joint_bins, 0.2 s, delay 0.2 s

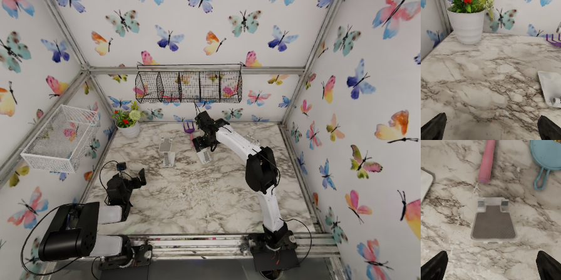R joints 31 124 115 -57 4 7, 449 -52 149, 40 16 -90, 37 -93 0, 93. L joints 2 83 11 53 1 -2, 344 314 101, 95 2 -32, 3 -100 3, 93. Camera -127 -23 875, 64 -6 -77, -9 -100 0

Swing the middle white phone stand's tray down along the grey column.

127 134 126 136 128 127 255 128 128 128 128 128 128 255
